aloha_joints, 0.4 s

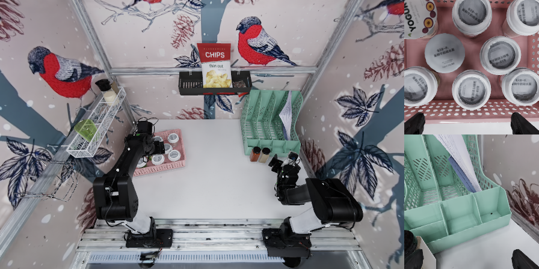R joints -1 88 11 65 23 9, 348 -372 118, 90 -39 -21, -41 -91 -9, 85. L joints 3 90 74 -49 -2 -8, 371 328 160, 40 7 -91, 19 -98 1, 85. Camera -123 64 878, 65 1 -76, 0 -100 -1
[0.050, 1.573, 1.286, -0.855, -0.042, -0.136, 0.99, -0.023, 1.543, 0.198, 1.136, 0.397, 0.160, 1.00]

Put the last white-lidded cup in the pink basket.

[0.017, 1.235, 0.926, -0.514, -0.113, -0.128, 1.00, -0.023, 1.543, 0.198, 1.136, 0.397, 0.160, 1.00]
